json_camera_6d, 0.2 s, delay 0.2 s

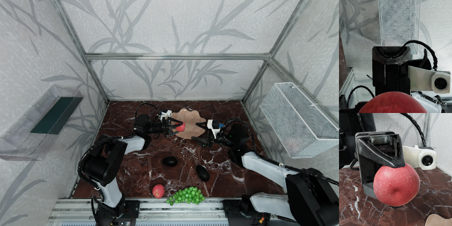R 133 91 662, -93 -26 25, 36 -74 58, 82. L 55 70 678, 100 -7 -1, -5 -63 -77, 51. Camera 798, 0 -64 -77
{"right": {"position": [0.133, 0.091, 0.662], "rotation": [-0.040, -0.628, -0.778, 0.359, -0.735, 0.575], "gripper": 0.082}, "left": {"position": [0.055, 0.070, 0.678], "rotation": [-0.043, -0.774, 0.632, -0.053, -0.630, -0.775], "gripper": 0.051}}

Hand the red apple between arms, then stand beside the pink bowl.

{"right": {"position": [0.109, 0.082, 0.662], "rotation": [-0.032, -0.617, -0.786, 0.349, -0.744, 0.570], "gripper": 0.082}, "left": {"position": [0.055, 0.069, 0.677], "rotation": [-0.044, -0.776, 0.629, -0.056, -0.627, -0.777], "gripper": 0.038}}
